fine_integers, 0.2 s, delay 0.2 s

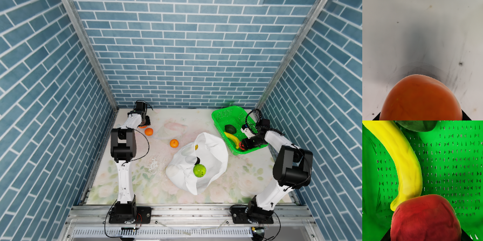R 383 -364 59, 31 12 -94, 34 -94 -1, 57. L 561 330 40, 46 13 -88, 26 -96 -1, 65. Camera -111 74 889, 64 -2 -77, 0 -100 2
38284,-36380,5919,-29910,-5209,-5041,5697,56139,33030,3952,-29492,-3924,-7563,6533

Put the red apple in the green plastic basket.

38284,-36380,6154,-29910,-5209,-5041,8010,56146,33030,3961,-29491,-3925,-7567,2448
